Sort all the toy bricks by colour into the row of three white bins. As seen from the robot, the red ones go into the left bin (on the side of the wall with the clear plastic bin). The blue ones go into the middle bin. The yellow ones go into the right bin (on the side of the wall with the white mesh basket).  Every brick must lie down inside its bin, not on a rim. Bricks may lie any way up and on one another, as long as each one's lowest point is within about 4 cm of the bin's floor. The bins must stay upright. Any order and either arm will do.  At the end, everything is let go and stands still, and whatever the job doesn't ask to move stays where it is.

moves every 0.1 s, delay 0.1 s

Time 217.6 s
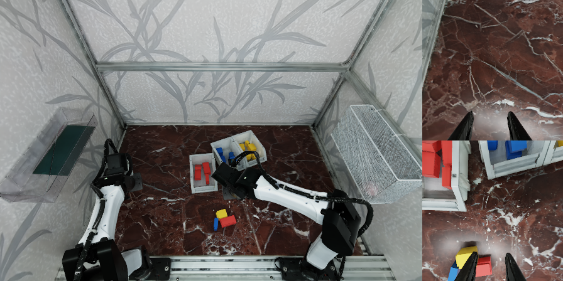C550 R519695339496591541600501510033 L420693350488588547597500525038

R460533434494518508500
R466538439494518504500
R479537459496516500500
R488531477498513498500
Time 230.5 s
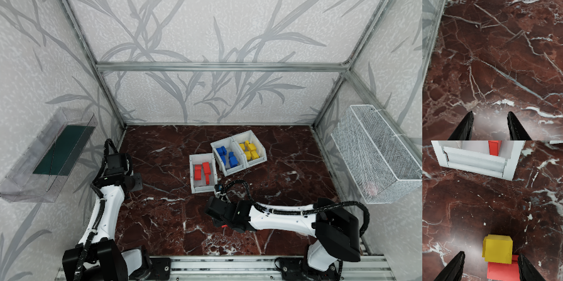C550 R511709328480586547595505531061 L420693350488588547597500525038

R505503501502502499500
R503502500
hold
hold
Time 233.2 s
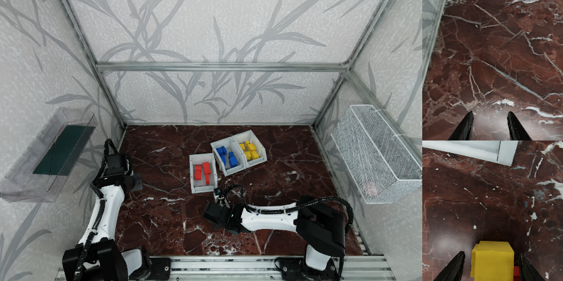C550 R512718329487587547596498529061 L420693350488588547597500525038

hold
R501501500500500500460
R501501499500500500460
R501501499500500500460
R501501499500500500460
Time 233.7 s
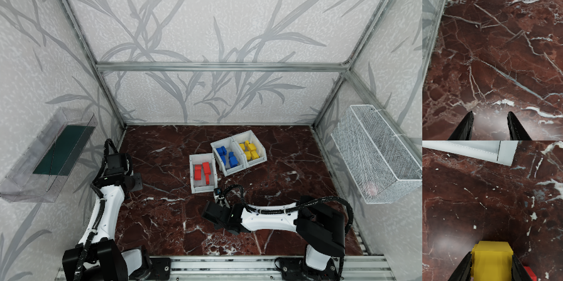C550 R512718329487587547596498529042 L420693350488588547597500525038

R501501500500500500460
R501501500500500500460
R501484502502500504490
R500467505503500508490
R506448520506499511490
R511435533508498514490
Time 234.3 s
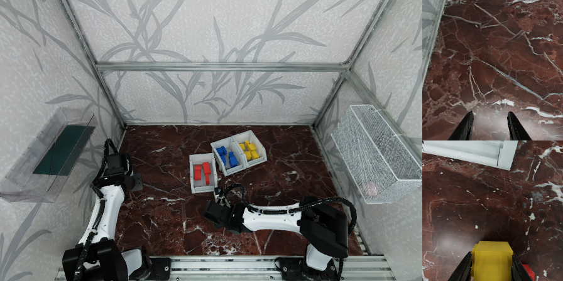C550 R511714329484586549596501529042 L420693350488588547597500525038

R520440551509498511490
R524450560509496507490
R522467566507494501490
R516473571507492500490
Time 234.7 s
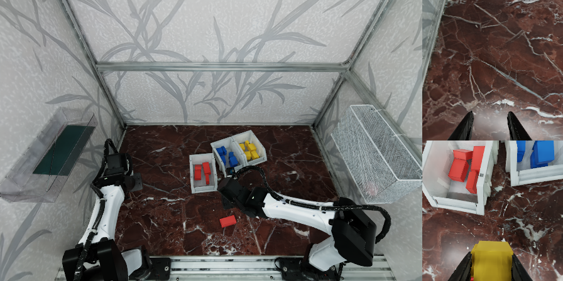C550 R520699345478580555596509526042 L420693350488588547597500525038

R511472575507490500490
R511475577507489498490
R512477577506489498490
R512477577505489497490
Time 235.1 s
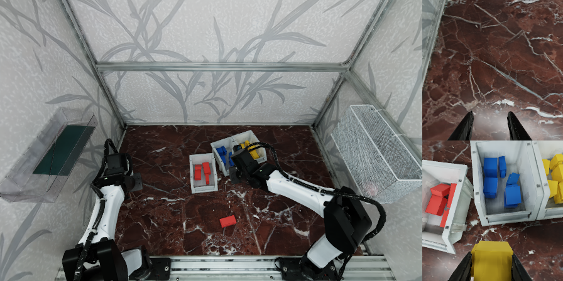C550 R528693370479579558596506527042 L420693350488588547597500525038

R514482576503490496490
R516487575501490495490
R519494573498490495490
R521499571497490495490
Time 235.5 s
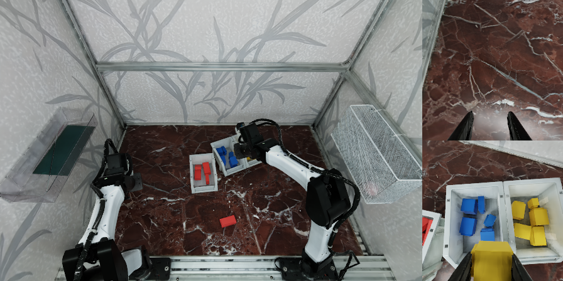C550 R534688397479578559595501531042 L420693350488588547597500525038

R520507565495491496490
R519513558493491496490
R512520537492492496490
R506524517491493497490
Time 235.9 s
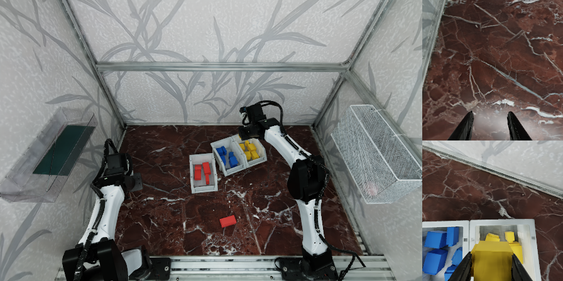C550 R542691424481580557594498535042 L420693350488588547597500525038

R502518498492494498490
R499506496496495500490
R498497498499496501490
R497494501501497502490
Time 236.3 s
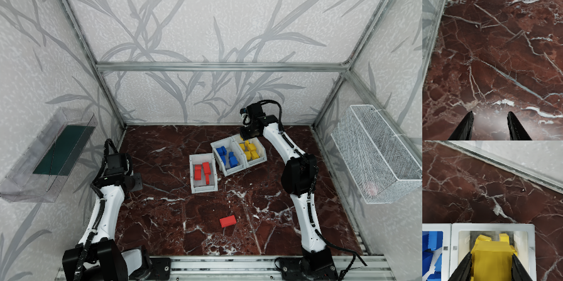C550 R544697424482585550593498537042 L420693350488588547597500525038

R497493502501498502490
R497493502502498502490
R497493503502498502490
R498497502
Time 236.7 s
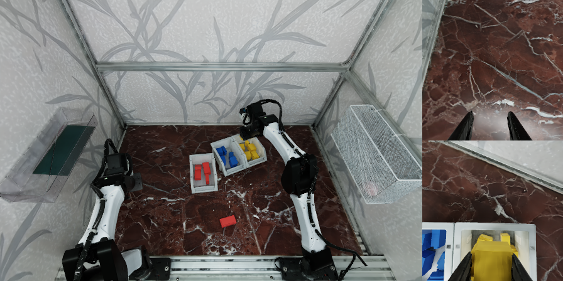C550 R543697423481585549592499539042 L420693350488588547597500525038

R498497502
R499497502
R499497502
R500497502
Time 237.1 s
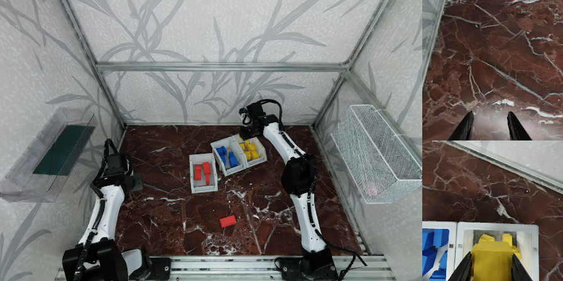C550 R542697423480585549592499540042 L420693350488588547597500525038

R500497502
R500498502
hold
hold
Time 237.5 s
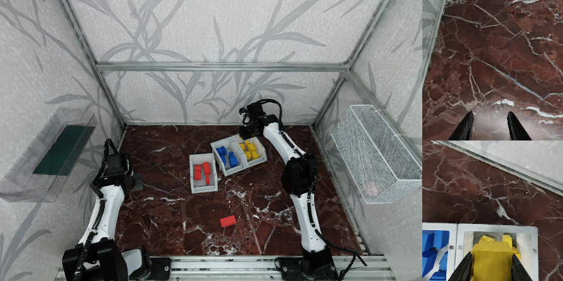C550 R542696424479584550592499540042 L420693350488588547597500525038

hold
R501507500498500499490
R502516501497500499490
R502527501495500498490
R501540499493500497490
R501541499493500497490
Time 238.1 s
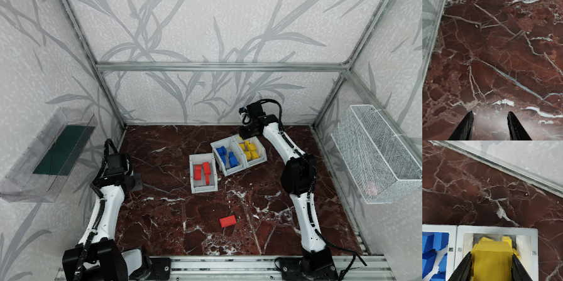C550 R542699424480585549592499540042 L420693350488588547597500525038

R501535498494500498490
R502523499496500498514
R502515499497500499509
R501514498497500499508
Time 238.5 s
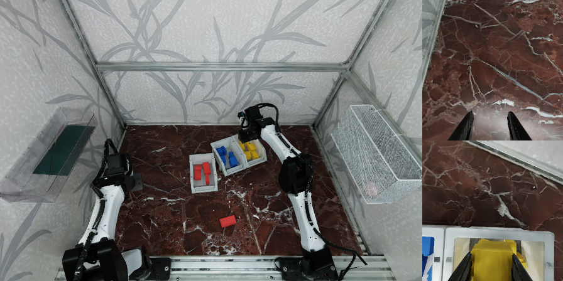C550 R542704424480587546592499540047 L420693350488588547597500525038

R502514498497500499500
R502514498497500499500
R502514498497500499500
R502513498497500499500
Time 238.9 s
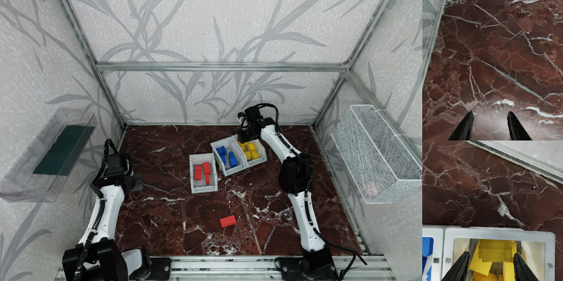C550 R542706424481587546592499540051 L420693350488588547597500525038

R502509498
R501504498
hold
hold
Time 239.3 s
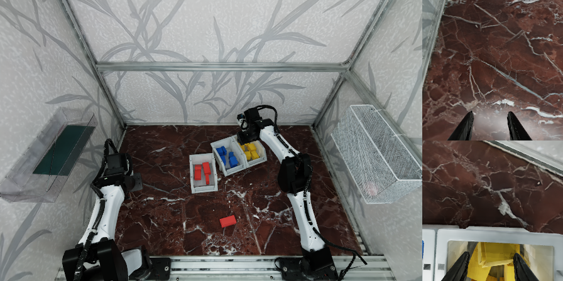C550 R542708424481588544592500540051 L420693350488588547597500525038

hold
hold
hold
hold
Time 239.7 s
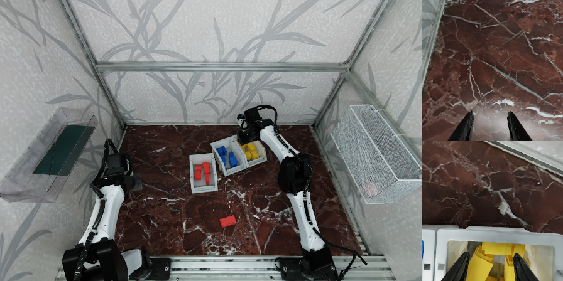C550 R542708424481588544592500540051 L420693350488588547597500525038

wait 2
R501478499503501501500 L511496497503505500500
R501456499507501502500 L522492493505510501500
R509441490509502503500 L544493487506520500500
R517426481510504504500 L561497483506529499500
R532427465510508505500 L571503479504534498500
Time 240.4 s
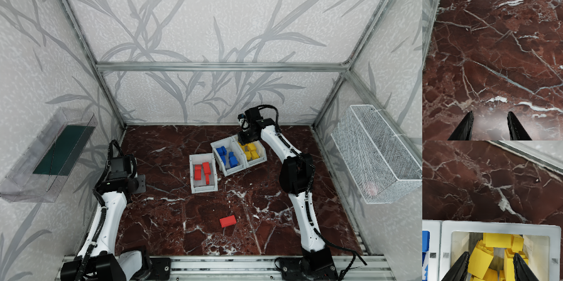C550 R545703419482588543592500540051 L430690348494584554600500510038

R542434458511512506500 L572508477503535497500
R549456449508515506540 L572509476502535496512
R550470451507516505540 L571508477502535496512
R550481452506516504524 L572511478501534496507
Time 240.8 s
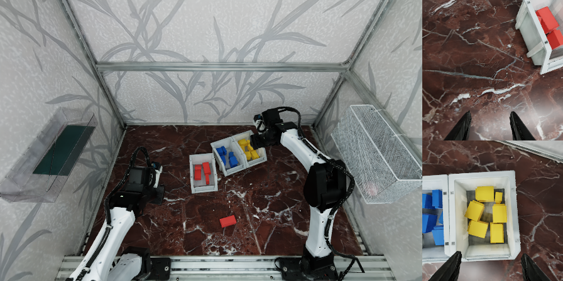C550 R558690403484587547595502530079 L451692341515583554597498477047

R550487451505517503500 L572514479500534496500
R551490450504517502500 L573513480500533496500
R551491449504517501500 L573511482501532496500
R552493449505517500500 L575508482503532496500
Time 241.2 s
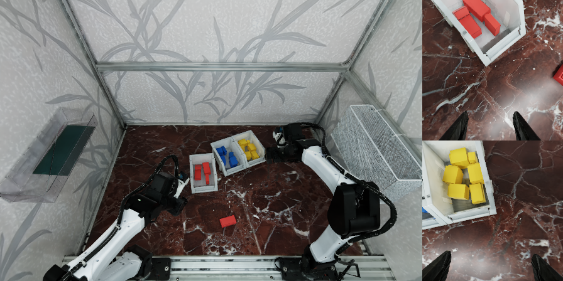C550 R576691382489588546599505514092 L474697333535584542582494443050

R553495447504517498500 L576507482505531496500
R552496448504517497500 L577507483507531497500
R551497450504517496500 L579505484509531497500
R540503459501513495500 L578503488511529496500
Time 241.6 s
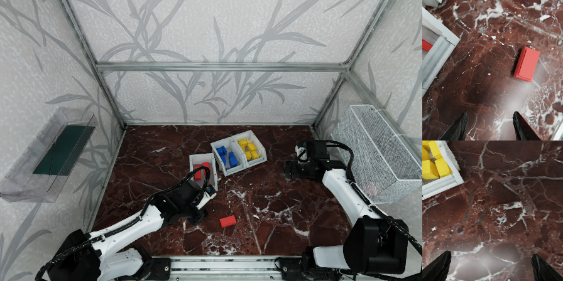C550 R593690364499587549600504495092 L497704325546585526557494418050

R530508468498509496500 L576503491512527496500
R516508483497504497500 L556507497510519497500
R507505491498502497500 L538510502507512499500
R503500496 L520503506506505498500
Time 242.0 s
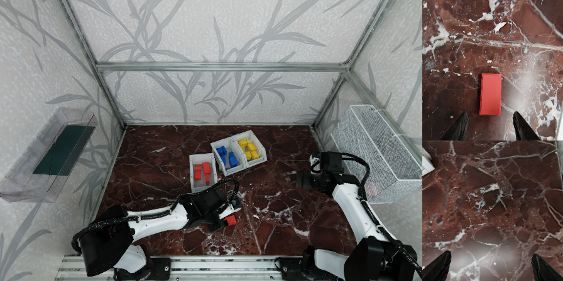C550 R602693354506588547599502485092 L516710319551584516533498406050

R502498498 L513497507505503497500
R502498498 L511492506505502497500
R501498498 L509493505504502497500
R501498499 L508494504503501498500
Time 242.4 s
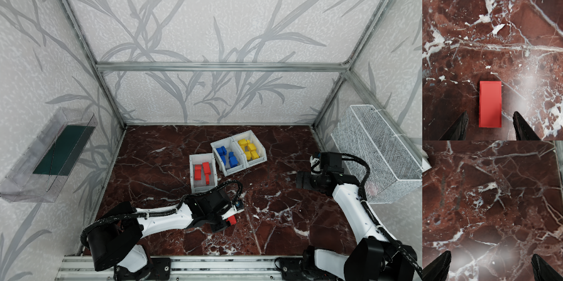C550 R603693354507588547599500484092 L518711320551584517531501405050

L508494503503501498500
L507495503502501498500
L504497502
hold
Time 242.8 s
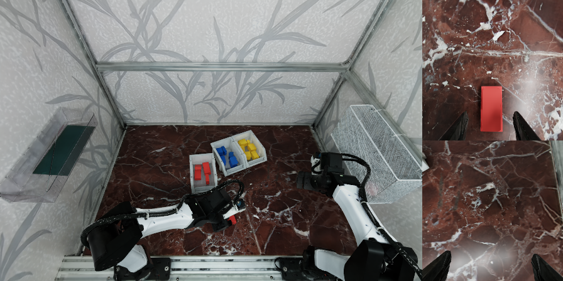C550 R604692354509588547599499483092 L520710321553583518530502405050

hold
hold
L500509501499500502500
L501517501498500503500
L501526501497500505500
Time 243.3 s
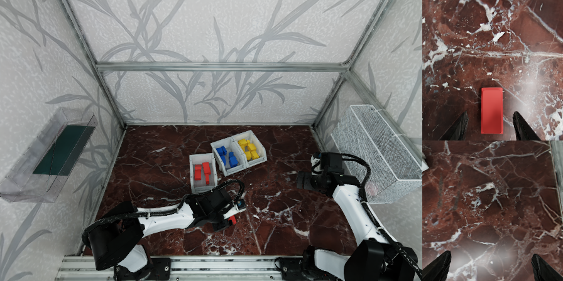C550 R604692354509588547599499483092 L520711321553583518530502404050

L500529501497500505500
L500524501497500504500
L501518501
L501509501
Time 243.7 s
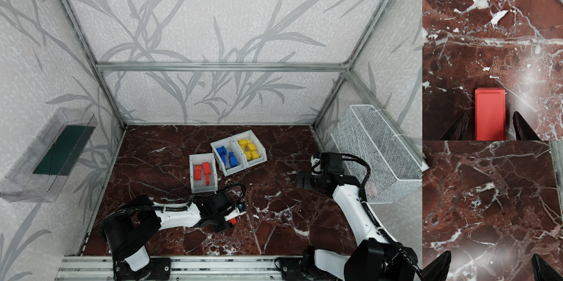C550 R604692354509588547599499483092 L520720321547587515529500404050

L500503501
hold
L498502499
L497502499
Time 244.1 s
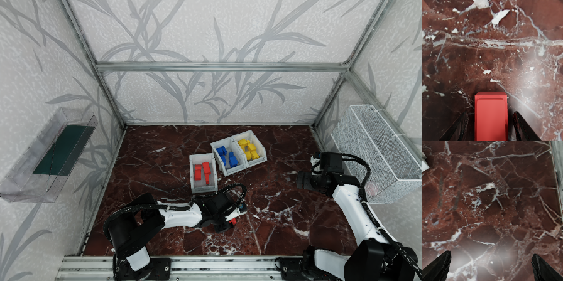C550 R604692354509588547599499483092 L521721321548586515529500404050

L497502499
L496502498
L497502498
L497502498
L497502498
L497502497
L497502497
L497502497
L498501498
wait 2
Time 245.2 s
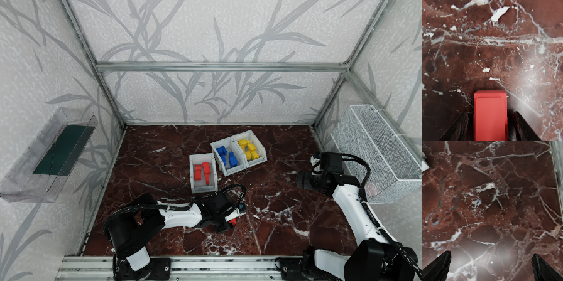C550 R604692354509588547599499483092 L521722321548587515529500404050

hold
L500500499499500501460
L500500499500500501460
L500500500500499500469
L500499501500499500470
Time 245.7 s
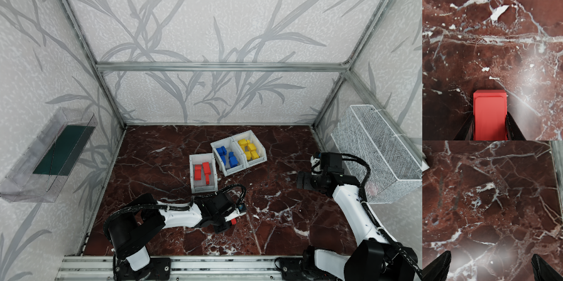C550 R604692354509588547599499483092 L521722321547587514529500404031

L500500501500499500470
L500500501500499500470
L500483503501498498490
L499466506503497495490
L492450518500488494490
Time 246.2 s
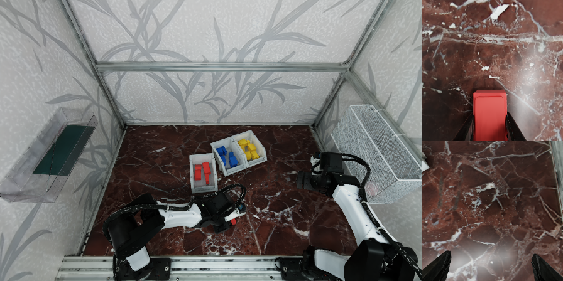C550 R604692354509588547599499483092 L520720320547587514530500404031

L487439530498479494490
L478451542492469500490
L471467543488463506490
L464481542485459509490
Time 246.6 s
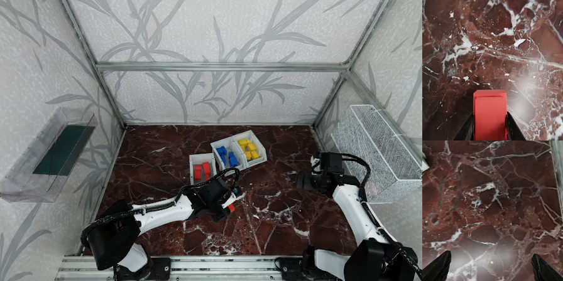C550 R604692354509588547599499483092 L517704330549584522548495412031

L460487542485456511490
L459492543486454512490
L459492544487453512490
L459494544489452512490
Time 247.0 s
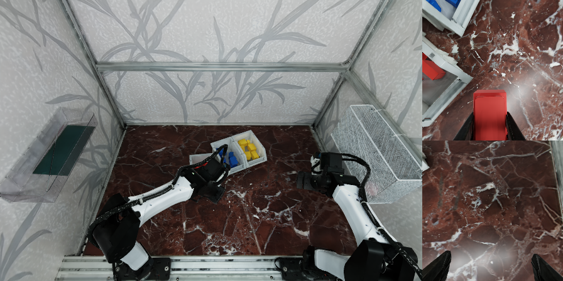C550 R604692354509588547599499483092 L508697344532591527580489441031

L457496544491450513490
L457500542493452513490
L458504539494453514490
L464510528495464513490
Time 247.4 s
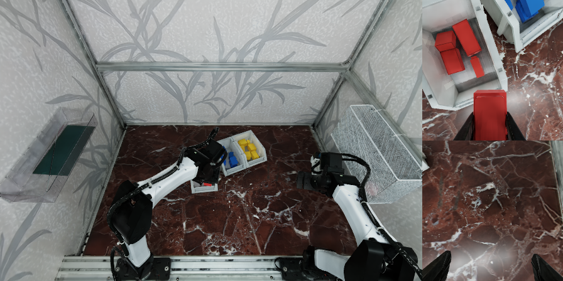C550 R604692354509588547599499483092 L498694359511595529599494485031

L472515517495474513490
L479513506497484510490
L486507503498491508490
L489502503500495506490
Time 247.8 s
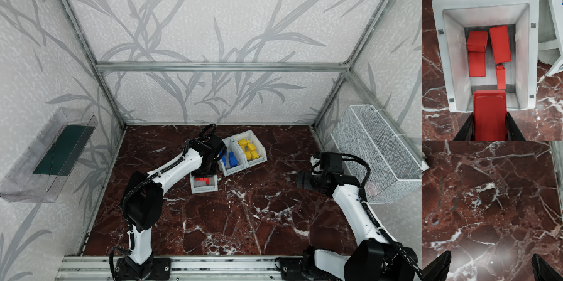C550 R604692354509588547599499483092 L492697364496597525600502509031

L491501504501496505490
L492502504501497504490
L492502504500498504490
L493502504500498504490
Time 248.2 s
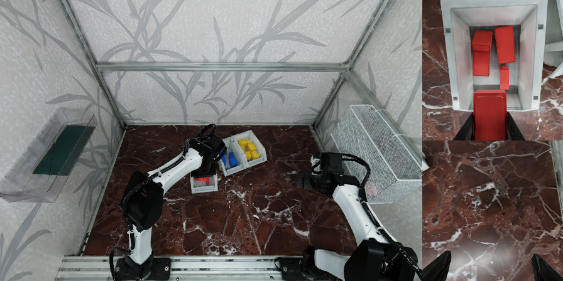C550 R604692354509588547599499483092 L491697364493597525599504512031

L495502503500499503490
L497501501
hold
hold
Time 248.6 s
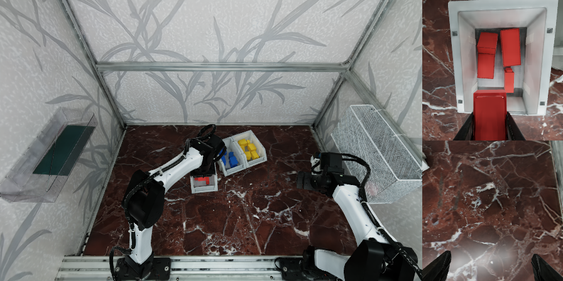C550 R604692354509588547599499483092 L490698365490596525599506513031

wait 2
L500510499497500501490
L500521499495500503490
L500534499492500505490
L500543498491500506490
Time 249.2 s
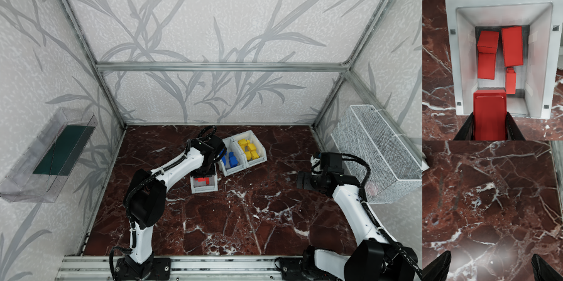C550 R604692354509588547599499483092 L490701365488597522599509513031

L500536499493500505490
L501526501496500503490
L502513502499500500514
L502506502500500500509
